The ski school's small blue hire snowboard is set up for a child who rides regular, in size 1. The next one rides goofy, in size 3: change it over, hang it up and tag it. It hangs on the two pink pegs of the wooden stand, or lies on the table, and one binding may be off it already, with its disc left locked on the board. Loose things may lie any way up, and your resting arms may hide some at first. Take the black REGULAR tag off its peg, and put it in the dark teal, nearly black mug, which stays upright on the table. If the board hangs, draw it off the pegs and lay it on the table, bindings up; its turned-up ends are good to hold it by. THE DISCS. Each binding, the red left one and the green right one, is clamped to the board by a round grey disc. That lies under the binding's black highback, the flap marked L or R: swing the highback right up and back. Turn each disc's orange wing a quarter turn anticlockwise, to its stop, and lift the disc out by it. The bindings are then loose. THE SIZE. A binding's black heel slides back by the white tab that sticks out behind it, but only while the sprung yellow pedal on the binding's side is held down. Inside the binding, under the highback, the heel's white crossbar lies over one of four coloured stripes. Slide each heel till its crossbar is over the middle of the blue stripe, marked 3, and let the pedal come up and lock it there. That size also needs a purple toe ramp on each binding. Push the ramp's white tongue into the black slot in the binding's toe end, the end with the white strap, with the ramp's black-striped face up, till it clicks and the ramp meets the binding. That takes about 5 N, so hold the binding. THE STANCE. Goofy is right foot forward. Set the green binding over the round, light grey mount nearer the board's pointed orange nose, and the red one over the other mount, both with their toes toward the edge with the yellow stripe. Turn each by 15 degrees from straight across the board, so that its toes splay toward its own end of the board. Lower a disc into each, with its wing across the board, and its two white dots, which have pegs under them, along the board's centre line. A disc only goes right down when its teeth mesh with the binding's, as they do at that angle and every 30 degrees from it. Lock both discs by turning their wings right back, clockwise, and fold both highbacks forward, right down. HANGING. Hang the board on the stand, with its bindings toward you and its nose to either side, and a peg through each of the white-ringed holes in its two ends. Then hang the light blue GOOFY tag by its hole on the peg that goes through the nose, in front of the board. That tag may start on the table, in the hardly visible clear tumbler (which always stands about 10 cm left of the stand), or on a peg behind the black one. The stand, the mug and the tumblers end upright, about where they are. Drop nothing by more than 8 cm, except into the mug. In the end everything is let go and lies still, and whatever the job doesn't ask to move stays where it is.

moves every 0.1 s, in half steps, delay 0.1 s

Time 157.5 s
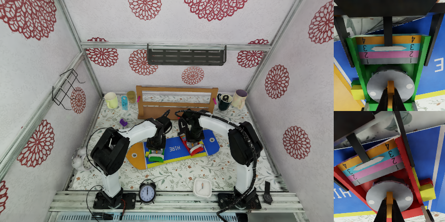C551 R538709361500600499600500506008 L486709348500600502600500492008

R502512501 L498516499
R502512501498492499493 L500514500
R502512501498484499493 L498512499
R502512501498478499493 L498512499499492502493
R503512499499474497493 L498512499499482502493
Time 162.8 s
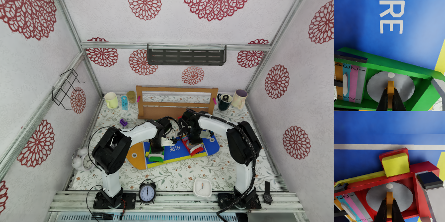C551 R539712361501600499522499403009 L485712349500600503522503402008

R498506499499506502514 L496506498498506504514
R500494500
R499494502 L501494503
R499494502 L502496501
R500448500 L502450501
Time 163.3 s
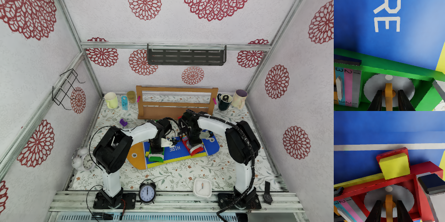C551 R539714361501600498520498402023 L485714348499600501519501402023

R500404500 L500406500
R488364516500502513506 L502362501
R477336535500504524506 L499338497
R470338545495504538513 L492338507498504490508
R474354545489502541511 L486354516491508487508
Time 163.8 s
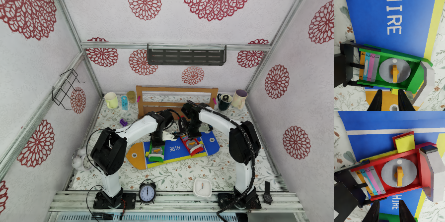C551 R534697367492600500518501402030 L487696351500600504518504402025

R475396535483500541520 L483404536488512479518
R473422525481496540515 L484452552484514473514
R474438512486494535508 L489496546481518475508
R470444517491494538514 L501506554485522471514
R468446525494496541514 L512494563493524463514
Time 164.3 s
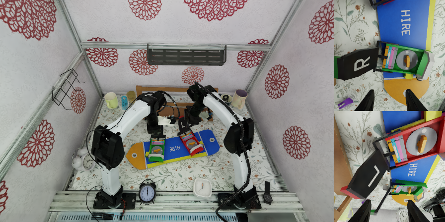C551 R528683378469595494515499401055 L485682363511599501512499401048

R469450527497496539508 L515482562500520462507
R467472537501496540515 L516480569504520460522
R463488540502496543514 L518484570504522458522
R464490538505496540508 L518484564505520461512
R474482532508496530500 L513486537503514470500
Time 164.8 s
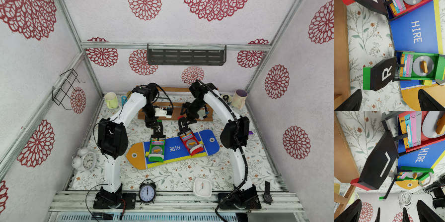C551 R522683385449586489514496401079 L485682377529596499500499400079

R485472517510496520500 L514484513501508479500
R491486509511496514500 L514500502501506485500
R495504506511496510500 L514522504502502487500
R497518505511496510500 L509542504501500489500
R498510510515496510500 L509552504501498489500
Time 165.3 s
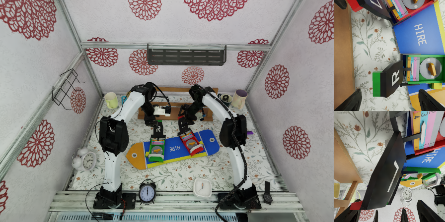C551 R520691387444581486515493401079 L486686380535594497495498400080

R496504514519496511500 L510544511505498489500
R494498517521498512500 L513540515508498488500
R493474519522498510500 L512520517508498488500
R492452521522498510500 L511502514508498488500
R506424496522498510500 L510478489506498487500
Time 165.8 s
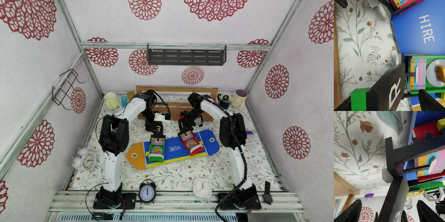C551 R521703386444581485515492401079 L486697379535594496494497400080

R521414466520498509500 L505466456502498490500
R522412464518498509500 L505460452502498490500
R527404457513498506500 L508436451505498489500
R529408454507498503500 L511430443503498488500
R530422456 L511442448501496489500
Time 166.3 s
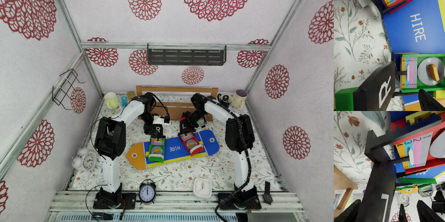C551 R524698380443581487515495401079 L484696373535593496494498400080

R536426442496498498500 L508450435494496490500
R541432433491496496500 L507456426486496491500
R538440438491496496500 L507464430486496491500
R542450429488498492500 L505472420482496491500
R547462420485498490500 L506478412479494492500
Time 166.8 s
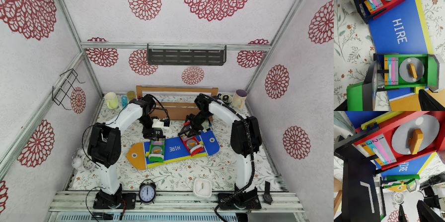C551 R529694370446582480515486402079 L484691363536593494493496400080

R542464429486498491500 L506480423482494491500
R540478435478498485500 L505494418479494492500
R536490446473498483500 L505504418475494492500
R530490455476498484500 L506504432477494492500
R523502471473498483500 L509512458475494492500
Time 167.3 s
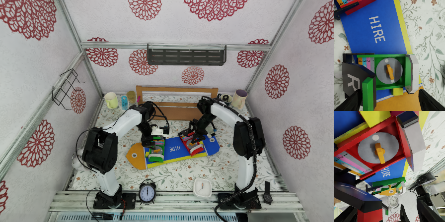C551 R534694360451582469513472405079 L483694350535592484494485401080

R515506487473498483500 L511518477473494492500
R511506496473498483500 L509526482470494493500
R511496492482498487500 L508522484474494494500
R513490486489498490500 L508510488483494494500
R511486485496498494500 L507502494491494491500
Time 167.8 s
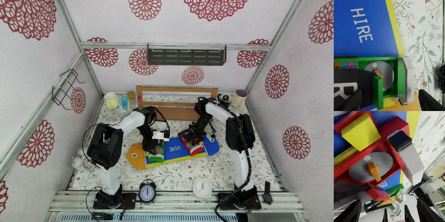C551 R535701359458579456511456411079 L484701346534590472494472404080

R510488489 L507502494493494492500
R509492491 L504506495493494492500
R509494491 L504508495493494492500
R508496493 L504508495493494492500
R508496493 L504508495494494493500
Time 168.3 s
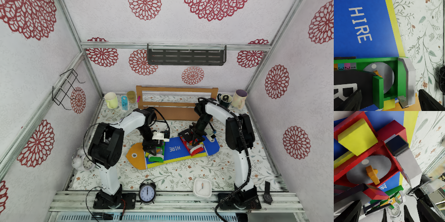C551 R536701359459579455510455411079 L484702345535589471494471404080

R508498493 L505506498494494493500
R508500493 L505506498494494493500
R508504493 L505506498494494493500
R508506493 L505508498494494493500
R507510494 L504512497494494493500
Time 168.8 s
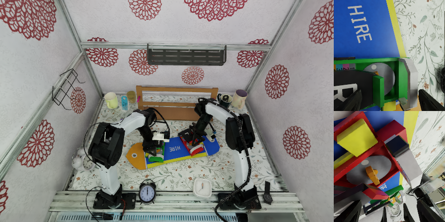C551 R536701359458579455510454412079 L484703345535589471494471404080

R505512494 L504514497494496493500
R505514494 L504516497494496493500
R507514494 L504516497495496496500
R507514494501498494500 L504516495495496496500
R507514494501496494500 L504516495495496497500
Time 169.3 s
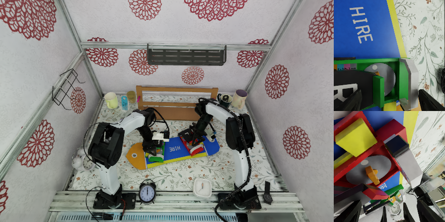C551 R536701359457578455510454412079 L484703346537589471495471404080

R507514494501496494500 L503516495495496497500
R507514494503496495500 L503516495495496497500
R507514494503496495500 L503516495495496497500
R507514494501496494500 L503516495495496497500
R507514494501496494500 L503516495495496497500
R507514494501496494500 L503516495495496497500
R507514494501496494500 L502516496495496497500
R507514494501496494500 L503516495495496497500
R507514494501496494500 L503516495495496497500
R507514494501496494500 L503516495495496497500
R507514494501496494500 L503516495495496497500
R507514494501496494500 L503516495495496497500
R507514494501496494500 L503516495495496497500
R507514494501496494500 L502516496495496497500
R507514494501496494500 L503516495495496497500
R507514494501496494500 L503516495495496497500
R507514494501496494500 L502516496495496497500
R507494494510496498500 L502496496500496496500
R507474494519496502500 L502476496506496496500
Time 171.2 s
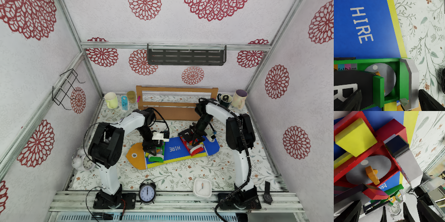C551 R536701359457578455510454412079 L484703346537589472495471404080

R507454494525496508500 L502456496511496496500
R506434496531496510500 L502436496515496496500
R524438505532488506500 L480446515519488489500
R544446514534478503500 L455464530517478484500
R558462517531472499500 L439486540513472482500
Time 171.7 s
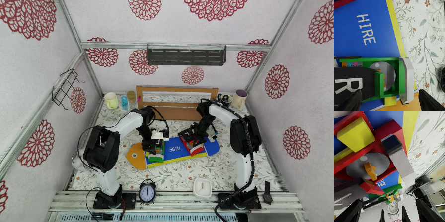C551 R537699358456581462513464408079 L483698347538590479495479402080

R571472518530468497500 L434498551515470478500
R575472514529464494500 L443496555519474474500
R573472510528462493500 L449490556523476471500
R573470510528462493500 L448486559524476469500
R574468511529462494500 L447484561525476470500
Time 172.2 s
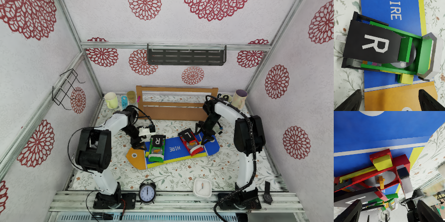C551 R549700362464587466528475407079 L467702355548588493514484402080

R574468513529462494500 L449484560525478470500
R576468512530462492500 L448488559524478472500
R575468509530460492500 L447492561523476471500
R573466510530462492500 L448498559521476470500
R575468515530460492500 L446502558521476470500
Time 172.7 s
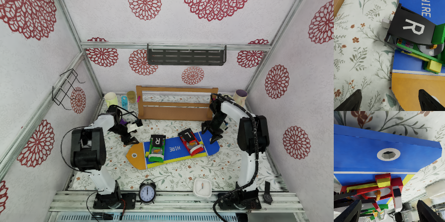C551 R561702364472591470545484412079 L454702366557581513530494405080

R576470518533460491500 L443500559521476470500
R573470519533462491500 L446496558523478471500
R573470519533462491500 L442494561523476471500
R573468524535460492500 L441490565524476472500
R573468524533460491500 L440486567524476472500
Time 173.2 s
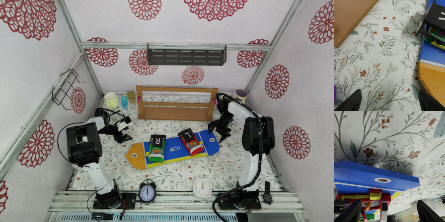C551 R574704367481595476560492421079 L440707375563572529545497411080

R575470524534460489500 L437484572526474473500
R574470526536460490500 L433480577527472471500
R572468525536460490500 L434480575526472473500
R573466528536460490500 L429480575526472473496
R574466531536460489500 L427478574526472473500
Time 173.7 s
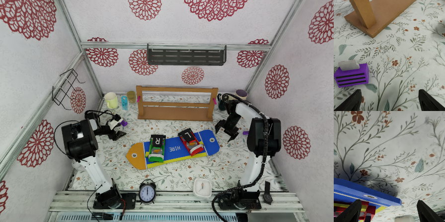C551 R586705369487598484575499433079 L427710385564562547560499420079

R571468532535460488500 L428476572526474473500
R579468533537456487500 L450472554522482477500
R588468538540452486500 L474468536518490484500
R571464532535462488500 L492466523515496487500
R574462535537460487500 L495468515511500490500
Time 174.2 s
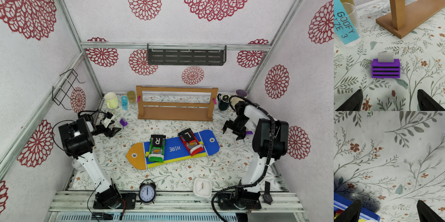C551 R600708372492600495587505450079 L417712393561552560570499429077

R577464539540456486500 L498472510509500491500
R562462534535462486500 L498474510509500491500
R573460537538460485500 L496478509508500493500
R580458542541456484500 L495482506506500496500
R564458537535462486500 L494488504
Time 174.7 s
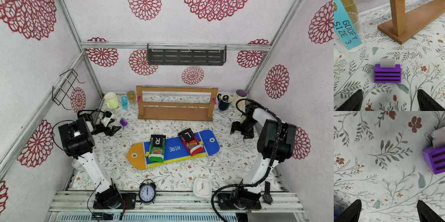C551 R612710375495600506595507469079 L418709395563548561570499429077

R569456537535464486500 L497496501
R559456539535462486500
R555460537535462488500
R541460530529470490500
R536460531527474490500
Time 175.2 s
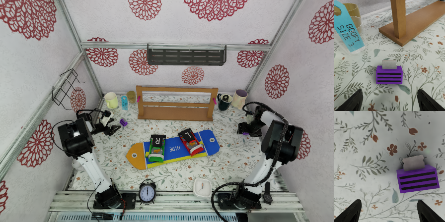C551 R624710378498598518599505487079 L417708395564546562570499429077

R530462530526476492500
R531464528523478493500
R532466526523482493500
R529468523520484494500
R524470525520484494500
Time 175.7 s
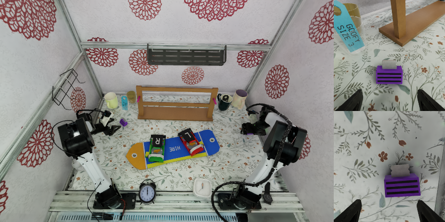C551 R630709380498597525600503497079 L417708395564546562570499429077

R524472525519484493500
R525474523519484493500
R521474521516488494500
R515472520515490496500
R510470520513492495500
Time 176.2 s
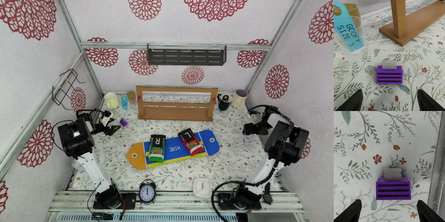C551 R633710381497596528600502503079 L417708395564546562570499429077

R508468520512494497500
R508468520512496497500
R508468520513496495500
R509468518513496495500
R510470516511498496500
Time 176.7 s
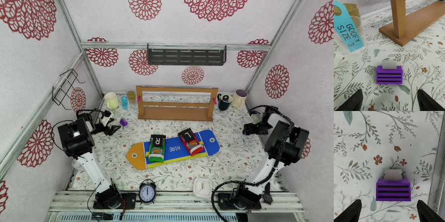C551 R633710381496596529600502506079 L417708395564546562570499429077

R507472512509498495500
R505474509508500497500
R501482503
R498490499
R498498499
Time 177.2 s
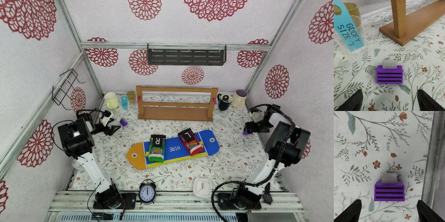C551 R634706383498594534600500507079 L417708395563547562570499429077

R499504497
R497506496
R497506496
R497506496
R497506496
R499506497
R499506497
R497506496
R499506497
R499504497
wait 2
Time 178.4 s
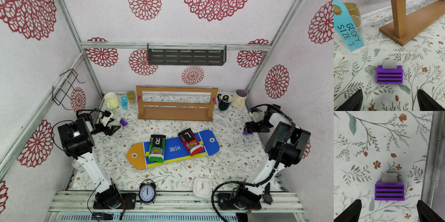C551 R634706383498594534600500507079 L417708395563547562570499429077

R501524494 L516516517
R503544488 L535536534502500501500
R503548488 L536540537
R506540501 L540552532
R508536515 L532558522494498495500
R505542518 L525554518494498495500
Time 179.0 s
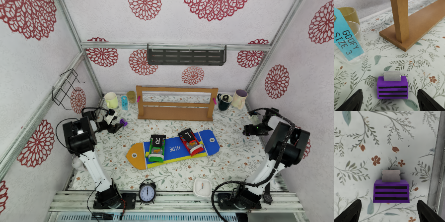C551 R634711381498594534600500506079 L421710401563545563569504428077

R502552514 L525548516494498495500
R500546509 L525540512495498497500
R499534506 L520534509495498497500
R498524504 L514530504495500497500
R498520504 L510532498493500497500
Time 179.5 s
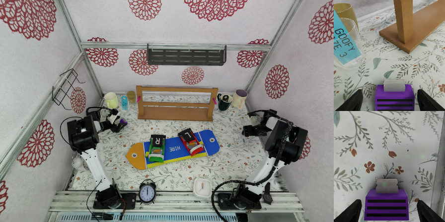C551 R635716384498594535600499506079 L424713404563545564570504429077

R497520501 L509532495493500497500
R496520498 L509528495493500497500
R496520498 L509528495493500497500
R496518498 L509528495493500497500
R496510498 L508524497495500497500
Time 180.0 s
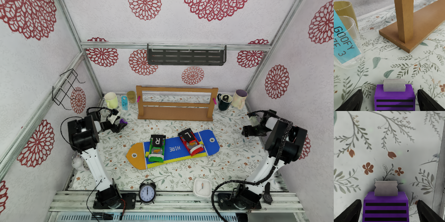C551 R635717384498594535600500506079 L424715404563545563570503429077

R497504501 L508516497
R497500501500498500460 L504506500498500499460
R497500501498498499460 L503502499500500500460
R500500500498498499467 L501502498498500499472
R500500500498500499476 L501502498498500499476
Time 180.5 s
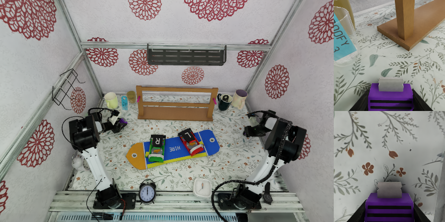C551 R634718384498594534600500506054 L425717404563546563570501429053

R500500500498500499476 L501502498500500500476
R500500500498500499476 L502502496500500500476
R500474500 L502476496
R500448500 L502452496
R482446478500496500490 L502424496
R466448455503494499490 L502396496
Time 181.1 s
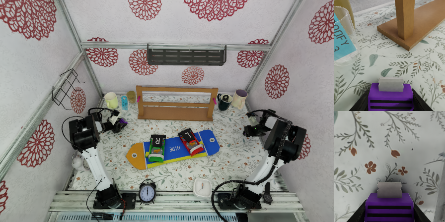C551 R634717383497595532600501506054 L425717404563547562570499429053

R449454434504492497490 L499376502
R455460445504492497490 L499388506506500501490
R457464451504490495490 L507402494497500501490
R455470450506490496490 L519416478487498498490
R446472437504488497490 L527416466480498500490
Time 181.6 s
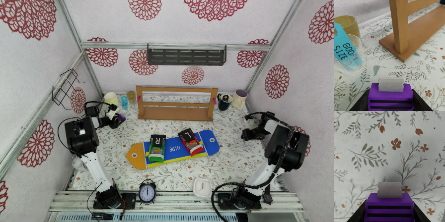C551 R625713372495595530600502510054 L426703403563548561571498429053

R460470454506490496490 L523422471485498499490
R458468458509490495490 L522436468482496500490
R452474453506490496490 L522452462478494500490
R440478440506488496490 L529460454473494501490
R454478456506492496490 L525462461479496501490
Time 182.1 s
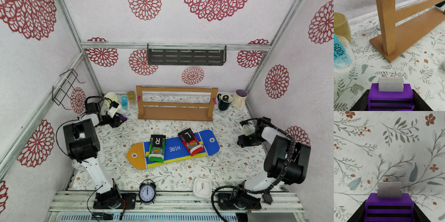C551 R614710361493595530599502516054 L431696397563556555571487431053

R453480454505492498490 L525468457478496500490
R450484452504494497490 L527474453476494500490
R437484441503492499490 L530478446471494500490
R450484452 L527478453478494500490
R451488455503496499490 L528478451478494500490
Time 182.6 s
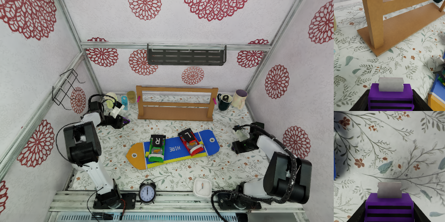C551 R602708352492595531597501525054 L437694390562564547573477436053

R447492453501496498490 L529480448475492501490
R434496444501494498490 L533480440471492502490
R451492455 L528478451477494502490
R449496458502500501490 L527480448476492504490
R446498461500500500490 L529484443475490506490
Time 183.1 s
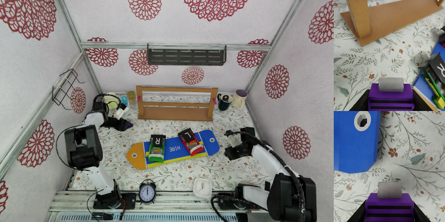C551 R590707344490595531595500532054 L443694382560571538575467442054

R430502456500498500490 L535484435471490506490
R448500464 L528480445478492505490
R449502472502504501490 L526480446479490508490
R445504476502504501490 L526486441476488509490
R429508477504498500490 L534486434474488512490
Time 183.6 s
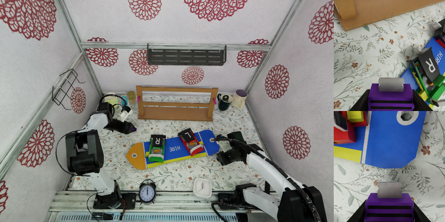C551 R576707337488595528592500540054 L449694373556578528578462451054

R447504486506502501490 L526484446480488510490
R447506504508506502490 L525486443479486512490
R442510519510506502490 L524488440478484514490
R424516524509500504490 L530488432474484517490
R437504530513502506490 L522486444480486515490
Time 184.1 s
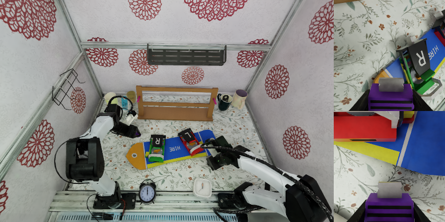C551 R562712332487596524588500547054 L457693364549585519583461460054

R446500543515504510490 L523488438481484517490
R447500555517506510490 L527490429479482521490
R447504557515504510490 L533492421478482523490
R458496547516502508490 L536488420480478524490
R472482540518504509490 L531490420483474527490
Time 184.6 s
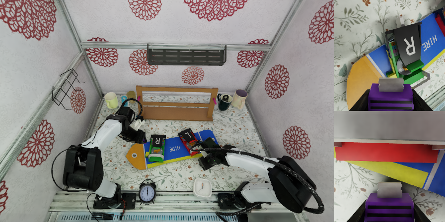C551 R553717334487597523587500549054 L466693352539592510589466469054

R482478533518504509490 L530492417484472530490
R485478533515504510490 L512492442489476523490
R485478533515504510490 L510494443492474525490
R485478533516504508490 L511496439495472529490
R485480531516504508490 L525494423496474531490
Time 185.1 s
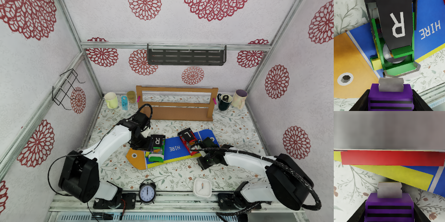C551 R552718335487596524587500549054 L475693340525597505595477479054

R487482527513502506490 L513490444498478523490
R494486513506502505490 L503502451500474524490
R502494501 L504514453502472528490
R504498495 L518524440501476531490
R504504491 L507550452501478527490
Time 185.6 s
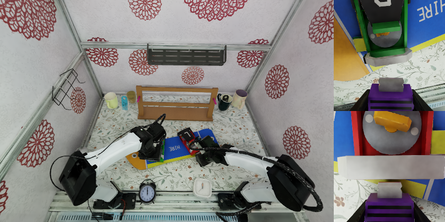C551 R550715340483593532588500548054 L484695327511599504598489486054

R506506492 L489564477501478521490
R506506492 L479564497504482515490
R506506492 L489550508507488508490
R506504492 L498530513510492502490
R503504493 L500524513508496502490
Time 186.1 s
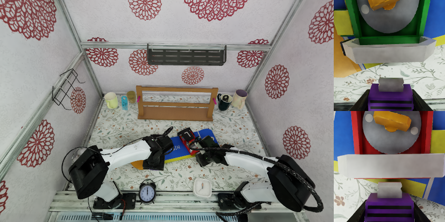C551 R550715339484593532588500547054 L485707321500600501600500494054

R503504495 L497520516508498502490
L493520514505498503490
L490518513505498504490
L490514513505498504490
L489514515505500504490
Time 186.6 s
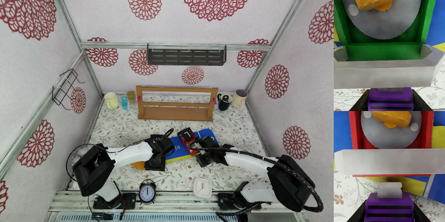C551 R550715339484594531588499547054 L486712322502600502600498494054

L487516514505500504490
L485514513505498504490
L484508510505498504490
L486500511505500504490
L484498510505500504490
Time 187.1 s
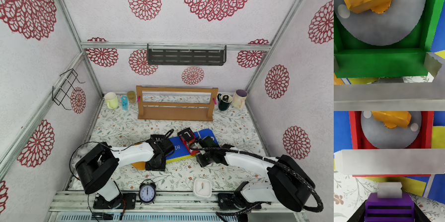C551 R550715339484594531588499547054 L487715323502600503600498495054

L483496508504500506490
L483496508504500506490
L484498506504500506490
L485498504
L487498505
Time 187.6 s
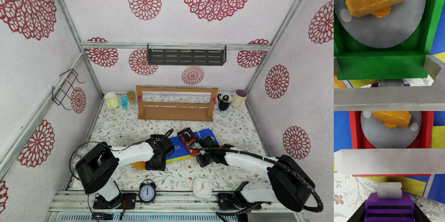C551 R550715339484594531588499547054 L486715324502600504600498495054

L489496504
L494496504
L496496503
L499496502
L501496503
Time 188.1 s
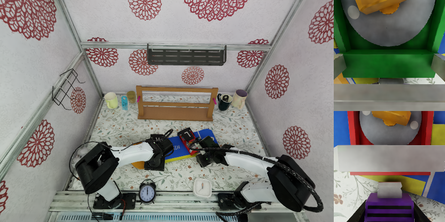C551 R551715339484594531588499547054 L484715324499600504600501495054

L502496501
L504498500
L506500496
L507500494
L507500494
